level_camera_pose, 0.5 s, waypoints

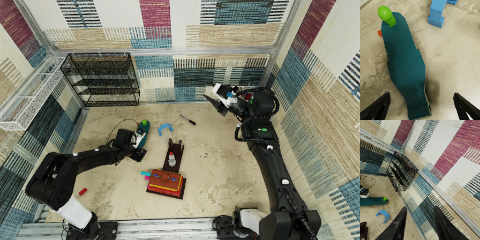R 101 435 488, -76 -4 65, 56 -56 61, 43. L -240 829 490, 17 80 58, 84 19 -51, 93. Camera 881, -1 77 63, 100 2 0
R525609372424496565556444561043 L440707373517580558584519449093

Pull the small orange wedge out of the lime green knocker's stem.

R525609372425496566556444561043 L437707378515567573597502477093
